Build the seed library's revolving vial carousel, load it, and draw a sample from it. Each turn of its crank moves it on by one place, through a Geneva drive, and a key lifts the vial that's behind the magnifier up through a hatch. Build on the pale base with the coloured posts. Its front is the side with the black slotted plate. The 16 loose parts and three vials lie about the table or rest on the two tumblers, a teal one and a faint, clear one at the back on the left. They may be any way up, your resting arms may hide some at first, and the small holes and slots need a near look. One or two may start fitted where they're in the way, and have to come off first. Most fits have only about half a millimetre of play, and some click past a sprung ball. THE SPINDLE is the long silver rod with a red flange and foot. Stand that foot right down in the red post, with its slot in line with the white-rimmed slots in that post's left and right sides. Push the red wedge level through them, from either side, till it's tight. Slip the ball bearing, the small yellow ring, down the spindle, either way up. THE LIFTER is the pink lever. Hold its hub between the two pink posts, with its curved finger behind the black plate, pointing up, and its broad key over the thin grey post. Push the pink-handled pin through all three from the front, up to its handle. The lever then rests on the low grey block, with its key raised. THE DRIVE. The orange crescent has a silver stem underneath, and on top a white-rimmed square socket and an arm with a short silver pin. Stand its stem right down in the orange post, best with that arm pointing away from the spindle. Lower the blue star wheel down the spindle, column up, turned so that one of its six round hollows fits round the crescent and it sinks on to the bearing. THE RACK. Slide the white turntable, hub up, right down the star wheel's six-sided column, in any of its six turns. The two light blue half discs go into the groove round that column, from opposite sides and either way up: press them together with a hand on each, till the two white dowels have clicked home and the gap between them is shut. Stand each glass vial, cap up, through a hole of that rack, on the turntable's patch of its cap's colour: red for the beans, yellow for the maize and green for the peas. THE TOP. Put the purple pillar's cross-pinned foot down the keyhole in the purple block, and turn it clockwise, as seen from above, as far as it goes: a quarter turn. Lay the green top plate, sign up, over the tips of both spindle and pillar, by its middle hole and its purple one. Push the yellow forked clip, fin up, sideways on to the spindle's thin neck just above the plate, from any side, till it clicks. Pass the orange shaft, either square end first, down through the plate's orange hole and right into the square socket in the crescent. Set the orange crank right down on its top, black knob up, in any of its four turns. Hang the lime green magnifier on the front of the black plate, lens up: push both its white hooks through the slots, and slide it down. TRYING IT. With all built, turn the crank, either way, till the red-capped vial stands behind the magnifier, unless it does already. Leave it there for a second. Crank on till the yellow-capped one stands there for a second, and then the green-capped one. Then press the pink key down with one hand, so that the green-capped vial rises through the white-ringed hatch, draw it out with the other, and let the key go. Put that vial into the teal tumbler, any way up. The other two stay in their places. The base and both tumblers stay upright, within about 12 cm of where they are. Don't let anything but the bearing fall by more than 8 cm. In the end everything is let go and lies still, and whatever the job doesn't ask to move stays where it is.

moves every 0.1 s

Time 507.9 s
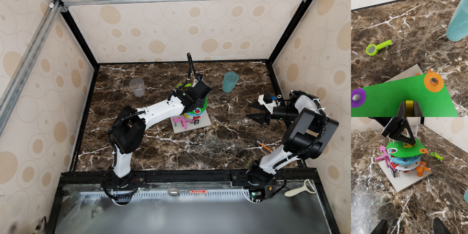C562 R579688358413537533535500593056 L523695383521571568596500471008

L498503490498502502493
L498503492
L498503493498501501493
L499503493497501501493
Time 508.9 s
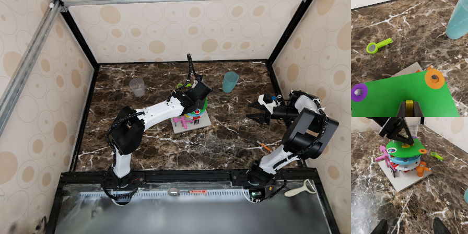C562 R579688358413537533535500593056 L523695381520571567595501470008

L499503497
L499502499
L500502499
L500502499
L500502499499501500514
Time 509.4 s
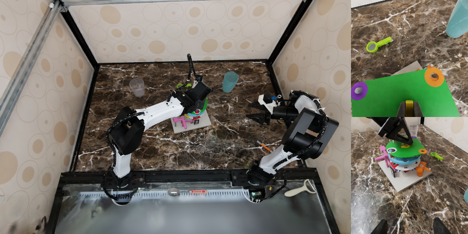C562 R579688358413537533535500593056 L523695381520572567595501470009

L500502499499501500514
L500502499499501500511
L502497504
L502497504
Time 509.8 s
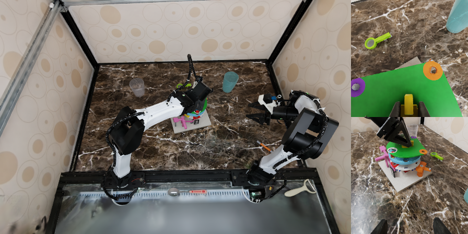C562 R579688358413537533535500593056 L522696380520574564595501469021

L502497504
L501497504
L501497504
L502497504
L502497503
L502497503
L501498502
L501499502
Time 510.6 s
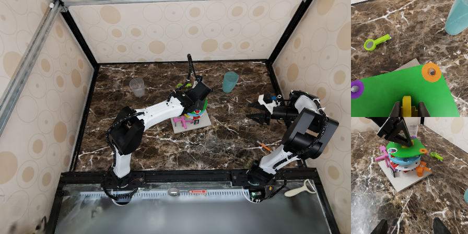C562 R579688358413537533535500593056 L523696380521573565595500469021

hold
hold
hold
hold
R507507493497502495500 L497494497501500500500
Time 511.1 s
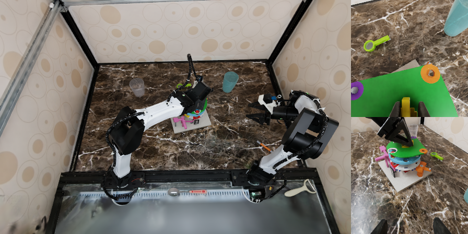C562 R579688358413537533536500593056 L523695380522573565595500469021

R514514486493505490500 L496486493502500499500
R521522478490507484500 L494479486
R525526474487508479500 L492472481501499500500
R527529473485509477500 L492473479
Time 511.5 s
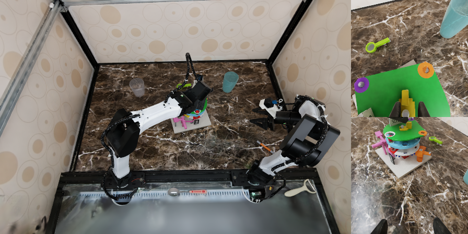C562 R584692352422551536543502590056 L523690377524571566595499468021

R528532473484509477500 L490479480498498503500
R529534472483510477496 L491488487498497503500
R531534472483510476500 L492492493499497502500
R532533472483510476495 L494492497
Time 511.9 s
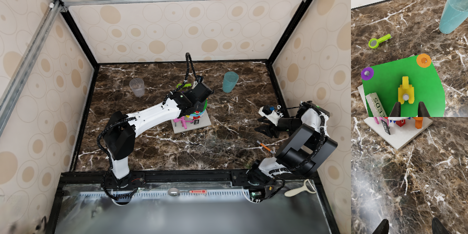C562 R592700344438571534552505585052 L521688374522573565595501468021

R533532472484511475500 L495491498
R533532472484511476500 L496491498
R532529474485510477500 L496491498
R528524480488508481500 L497491499
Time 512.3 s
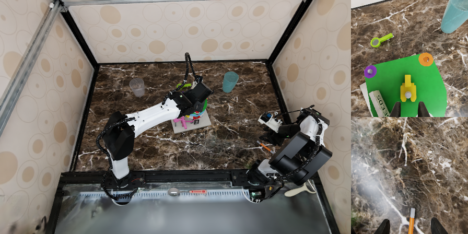C562 R599708336457586528561505579050 L520687373521573565595501469021

R525520484490507483500 L499493500
R523517486491506485500 L500496500
R521515488493506487500
R519512489494505488500
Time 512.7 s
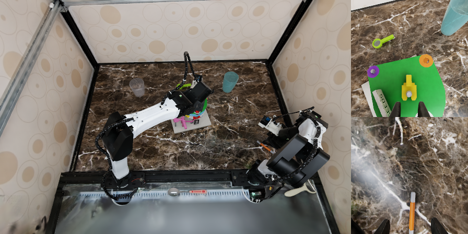C562 R603712332468592522565504576050 L520686373520572566595501470021

R516511491495505490500
R513508494497503492500
R512507495497503492495
R512507494497503492495
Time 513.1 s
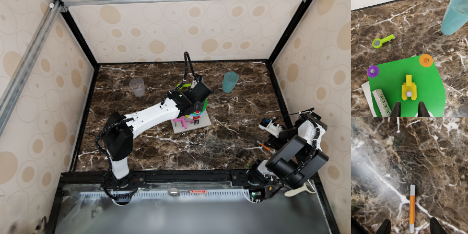C562 R606714330473594520567503574047 L520686373520572566595501470021

R513508493496503492500
R513508494496503492500
R511506496497503493500
R509505497498503494500
